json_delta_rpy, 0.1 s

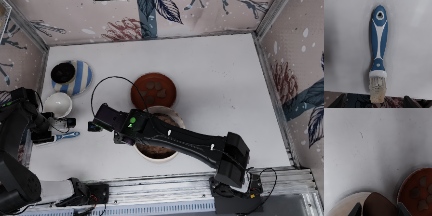R 224 118 158, 30 29 -91, 95 -12 27, 41. L 244 429 81, -3 16 -99, -99 -14 1, 68. Camera 27 -23 840, 36 -1 -93, -6 -100 -1

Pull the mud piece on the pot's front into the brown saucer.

{"right": {"position": {"x": 21.3, "y": -11.0, "z": -3.4}, "rotation": {"roll": 1.8, "pitch": 3.8, "yaw": -7.9}, "grip": 0.38}, "left": {"position": {"x": -0.4, "y": -0.5, "z": -0.3}, "grip": 0.75}}
